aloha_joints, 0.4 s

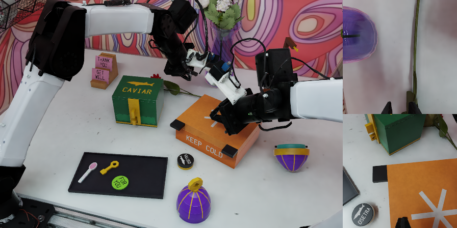R joints 23 77 42 -12 -29 -27, 292 -95 126, 38 69 -62, 88 -48 0, 0. L joints -31 133 119 -44 2 69, 501 13 97, 43 -28 -86, -88 6 -46, 15. Camera -243 -130 566, 74 20 -64, 26 -97 0
[-0.536, 2.327, 2.074, -0.774, 0.030, 1.198, 0.16, 0.403, 1.344, 0.739, -0.202, -0.511, -0.475, 0.00]

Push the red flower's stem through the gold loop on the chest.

[-0.539, 2.405, 2.129, -0.805, 0.039, 1.189, 0.17, 0.403, 1.344, 0.739, -0.202, -0.511, -0.475, 0.00]
